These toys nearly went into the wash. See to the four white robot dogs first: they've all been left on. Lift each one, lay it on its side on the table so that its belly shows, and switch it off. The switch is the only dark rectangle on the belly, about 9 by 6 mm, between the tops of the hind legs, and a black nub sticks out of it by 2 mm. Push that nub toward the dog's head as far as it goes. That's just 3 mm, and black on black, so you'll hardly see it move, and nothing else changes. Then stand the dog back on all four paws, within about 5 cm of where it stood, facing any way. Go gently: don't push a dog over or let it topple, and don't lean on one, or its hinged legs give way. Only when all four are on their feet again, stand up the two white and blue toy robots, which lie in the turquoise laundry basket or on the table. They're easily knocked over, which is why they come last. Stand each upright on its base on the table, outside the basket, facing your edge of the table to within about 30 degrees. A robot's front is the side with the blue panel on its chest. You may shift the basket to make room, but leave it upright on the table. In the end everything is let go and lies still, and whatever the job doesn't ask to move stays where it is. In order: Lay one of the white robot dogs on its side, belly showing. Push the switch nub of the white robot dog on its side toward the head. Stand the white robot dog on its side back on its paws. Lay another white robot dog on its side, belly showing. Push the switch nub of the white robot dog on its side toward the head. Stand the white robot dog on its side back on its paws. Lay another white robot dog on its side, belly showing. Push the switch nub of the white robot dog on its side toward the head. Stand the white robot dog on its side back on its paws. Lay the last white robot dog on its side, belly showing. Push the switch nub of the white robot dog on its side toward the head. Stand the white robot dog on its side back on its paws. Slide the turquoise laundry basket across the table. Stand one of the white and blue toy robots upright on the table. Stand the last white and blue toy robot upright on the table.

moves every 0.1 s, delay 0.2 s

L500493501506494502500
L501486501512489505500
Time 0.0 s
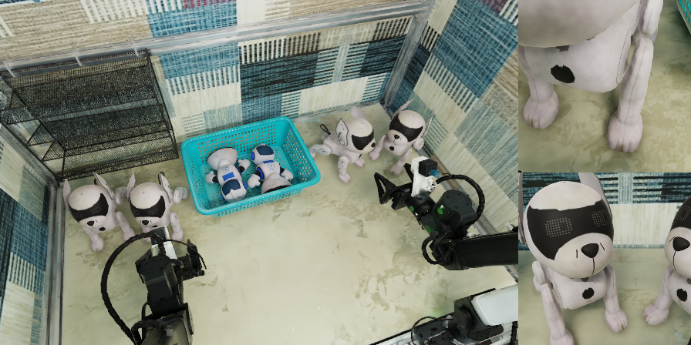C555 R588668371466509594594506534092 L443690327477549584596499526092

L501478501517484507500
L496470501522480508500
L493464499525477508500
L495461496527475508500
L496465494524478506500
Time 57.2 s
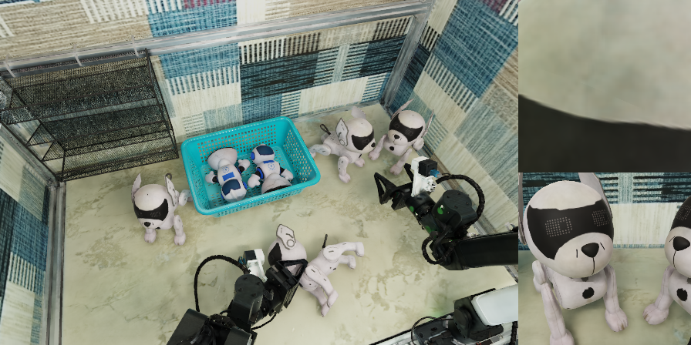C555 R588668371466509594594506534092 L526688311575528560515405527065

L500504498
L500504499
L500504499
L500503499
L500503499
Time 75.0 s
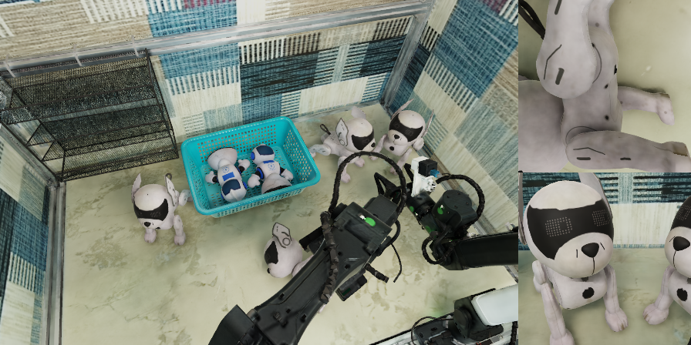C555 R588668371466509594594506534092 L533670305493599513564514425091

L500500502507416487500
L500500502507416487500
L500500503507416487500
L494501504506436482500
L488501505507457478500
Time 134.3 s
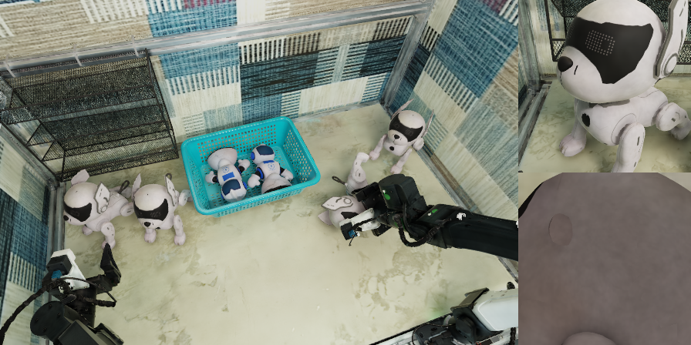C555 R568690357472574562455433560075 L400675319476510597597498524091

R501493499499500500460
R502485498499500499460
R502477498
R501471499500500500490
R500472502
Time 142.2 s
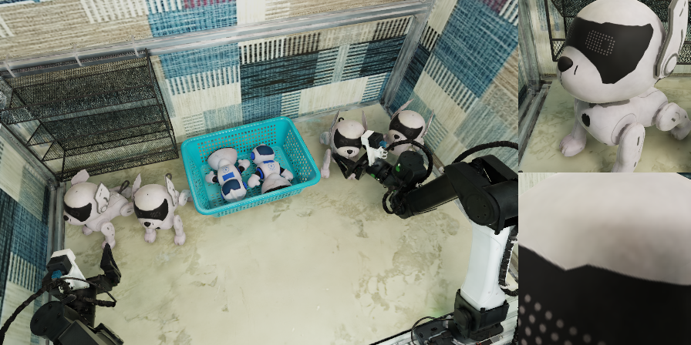C555 R562675398432501573573491568091 L400675319476510597597498524091

R525503474496502499500
R529504475495507500500
R526509477494507500500
R529509481494513500500
R532512484493519501500
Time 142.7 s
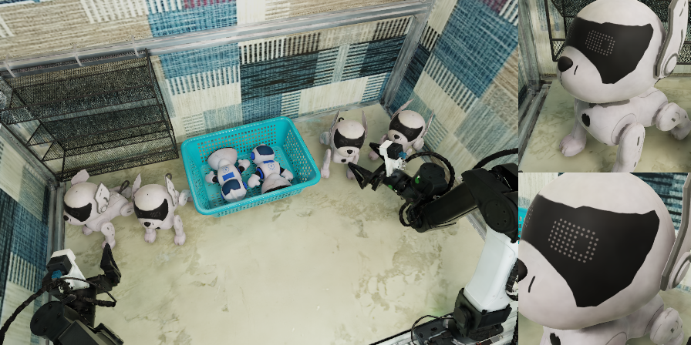C555 R573673389435501576576491565091 L400675319476510597597498524091

R542516484491525501500
R549515487491528502500
R551511490492528502500
R550508492493526502500
R543505493494522503500
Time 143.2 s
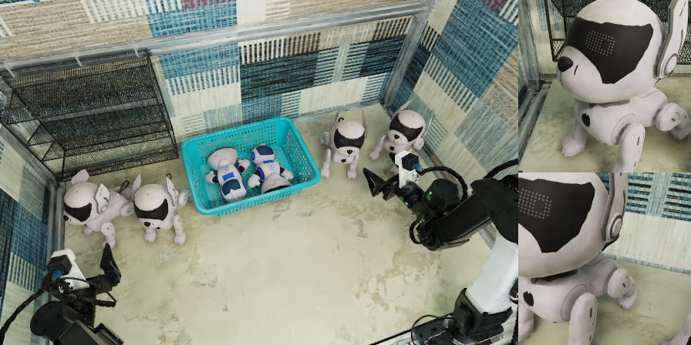C555 R585675383454503589588492546091 L400675319476510597597498524091

R536505492495519503500
R530508491494516503500
R525510491494514502500
R522509492494512502500
R520510492494510502500
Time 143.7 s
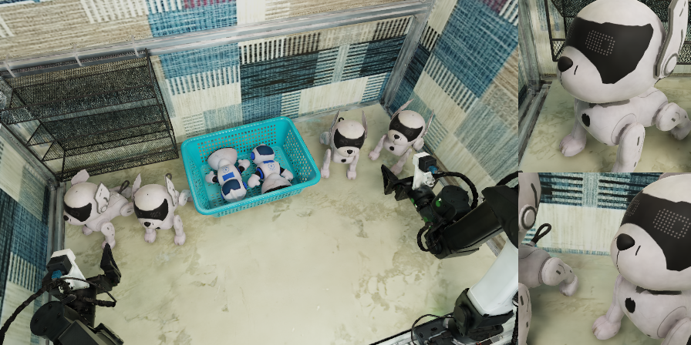C555 R598673382477503597597493523091 L400675319476510597597498524091

R518512491493509502500
R515514491493507502500
R514515490492508502500
R514515489492509502500
R512515489492509502500
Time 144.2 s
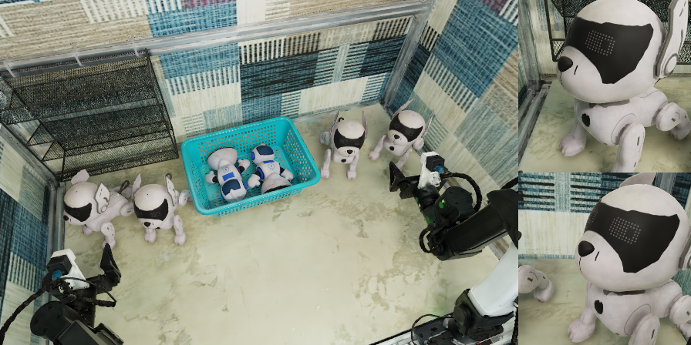C555 R603671381487501599599493513091 L400675319476510597597498524091

R509518490491506502500
R505521492491504502500
R502522492490502501500
R501522491490501501500
R500522491490500501500
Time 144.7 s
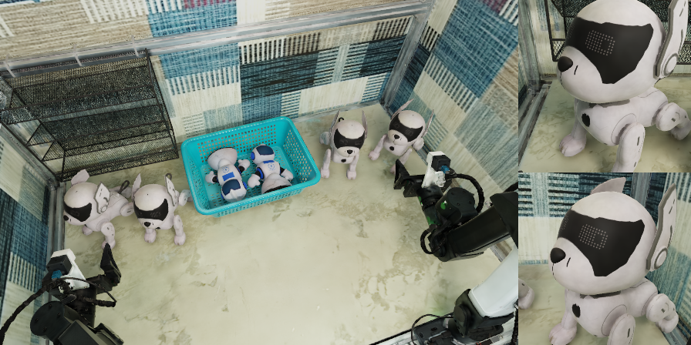C555 R606669381495499600600494505091 L400675319476510597597498524091

R500521493491500501500
R500517496493500500500
R499512498495500500500
R500508499496500500500
R500505500
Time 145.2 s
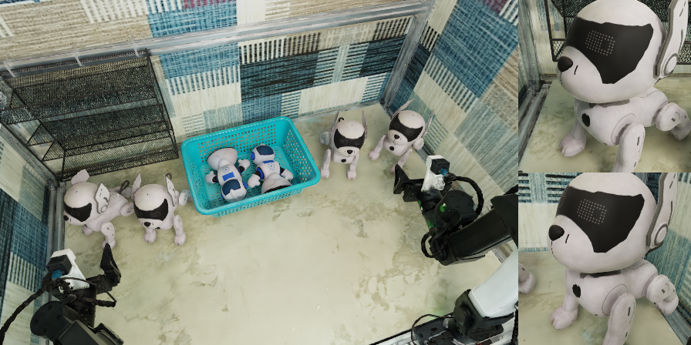C555 R607673379496505600600496504091 L400675319476510597597498524091

hold
hold
R500497500
R500497500
R500497500
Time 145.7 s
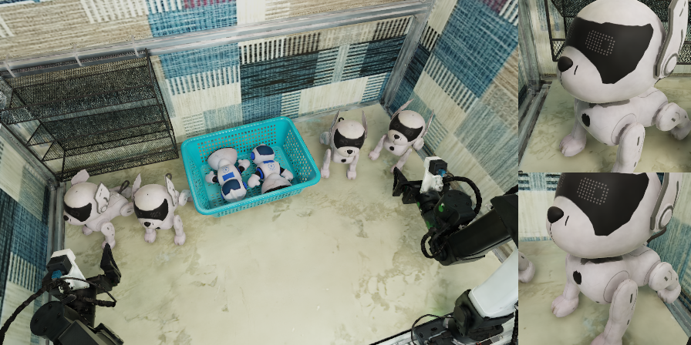C555 R607675378496509600600496504091 L400675319476510597597498524091

hold
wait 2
R499501515
R498503530
R498503529
R497509534498499500500
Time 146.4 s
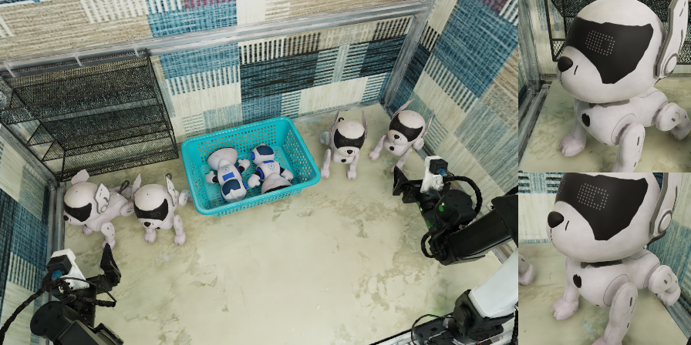C555 R606674380496507600600496504091 L400675319476510597597498524091

R497512535496498499500
R498512532496499499500
R499513535496499499500
R499514537496499500500
R499514532497499500500
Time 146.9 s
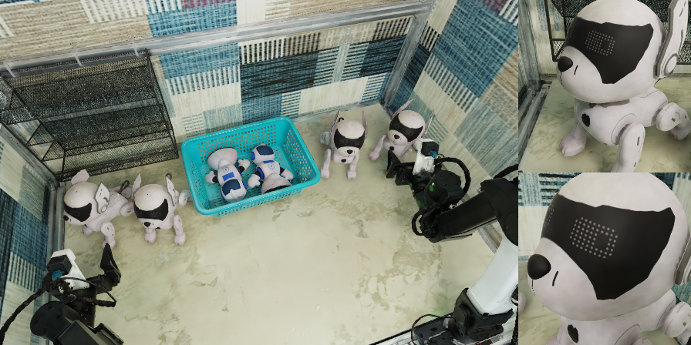C555 R605673393496506600600496504091 L400675319476510597597498524091

R500512528
R500511524
R500510524
R501510521
R501512514
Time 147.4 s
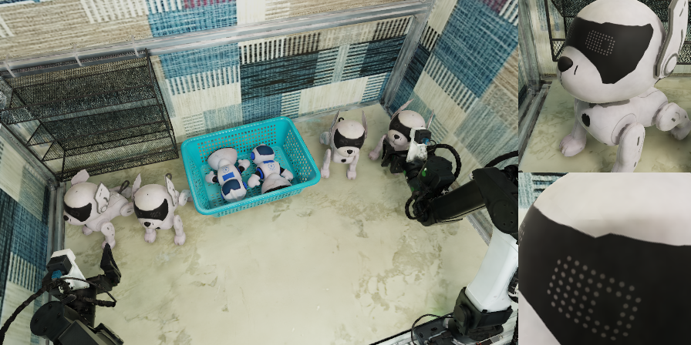C555 R604674404496506600600496504091 L400675319476510597597498524091

R500511509
R501509507
R501509506
R501508506499499500495
R501508506499499500495
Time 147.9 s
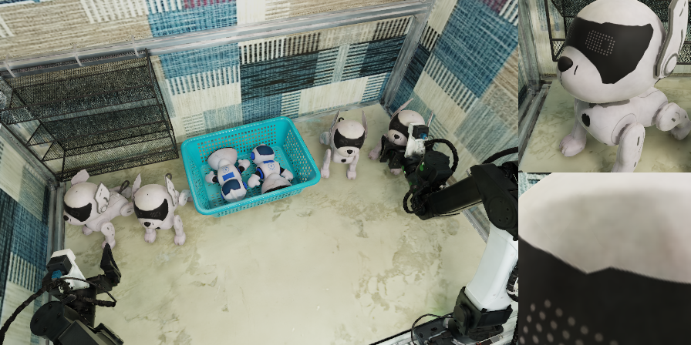C555 R604675407496507600600496504091 L400675319476510597597498524091

R501507505499499500480
R500503503500500500483
R500500502501500500460
R499498502501500500460
R499490500501500500460
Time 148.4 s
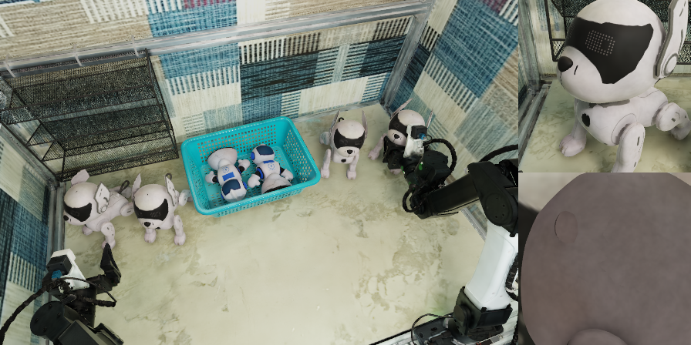C555 R605677408496509600600496505070 L400675319476510597597498524091

R499482499501500500460
R499475499501500500460
R499468499
R499469499
R500471500504500501490
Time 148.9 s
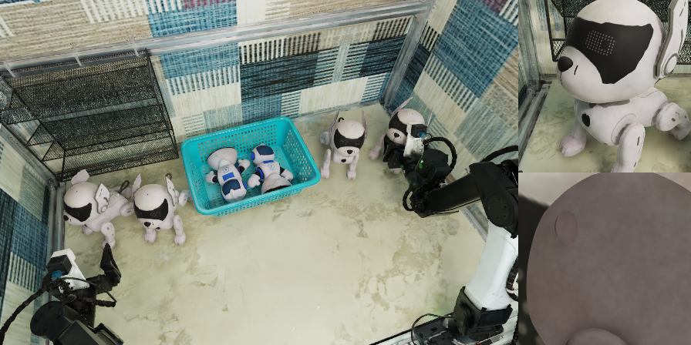C555 R605677408496511599600496505069 L400675319476510597597498524091

R499472500506500501490
R499472500507500501490
R499472500507500501490
R500472500507500501490
R500473500507500501490
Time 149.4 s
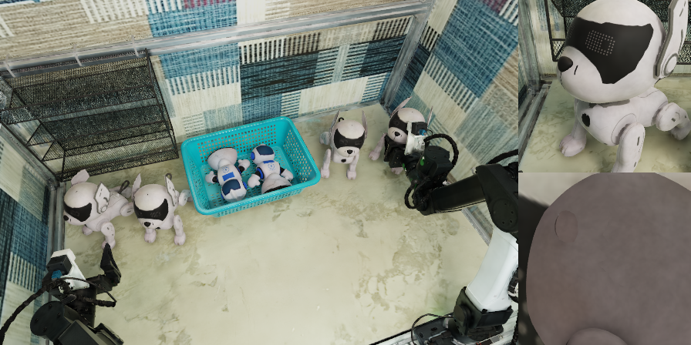C555 R605676408496514599600496505069 L400675319476510597597498524091

R499474501508500501490
R500477501508500500490
R500483502507500500490
R500487502506500500490
R500489502505500500490
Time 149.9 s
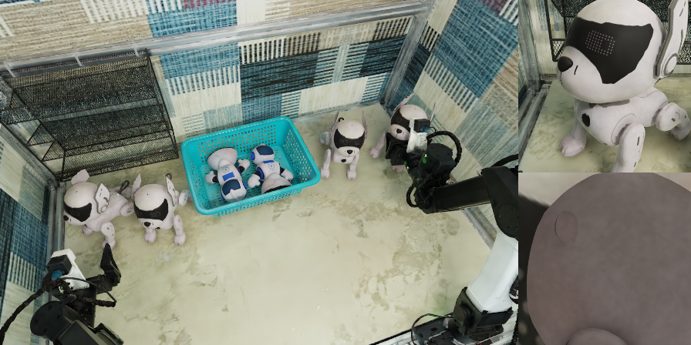C555 R605673408495513599600496505069 L400675319476510597597498524091

R500491501504500500490
R500495501
R500497501
hold
hold
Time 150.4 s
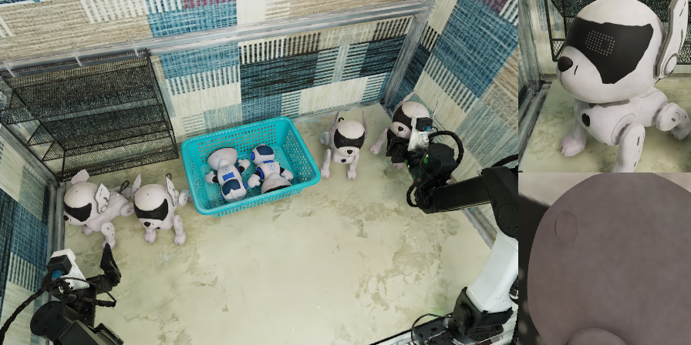C555 R604670408495508600600497505069 L400675319476510597597498524091

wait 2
R500502500
R500502500
R500502500
R500502500
R500502500
R496501494497498494490
R493500487495497489490
R489502479492495484490
R488506473489494480490
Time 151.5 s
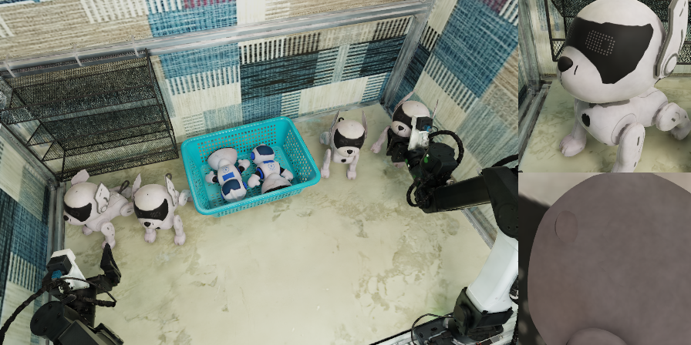C555 R604669408495507600600495505069 L400675319476510597597498524091

R485514467486492476490
R484523464483491474490
R486528461482490472490
R488530460482489472490
R490530459483488471490
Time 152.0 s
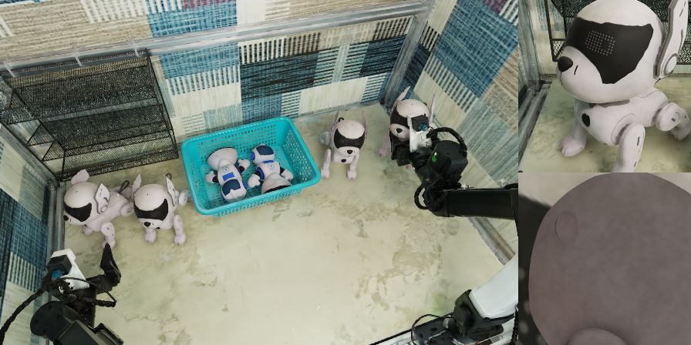C555 R601661400491513599595472512069 L400675319476510597597498524091

R491530457483487471490
R492532456483487472490
R492533455483486472490
R493536455483485472490
R494539455483485471490
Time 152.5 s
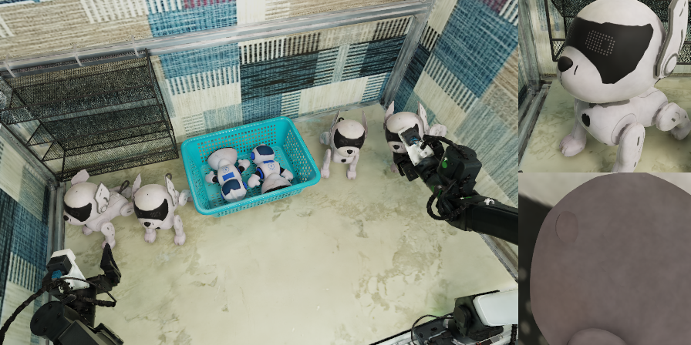C555 R598659387485525596579445527069 L400675319476510597597498524091

R494543456483485471490
R493545457482485471490
R492548459482485472490
R493549459482485472490
R493550460482485471490
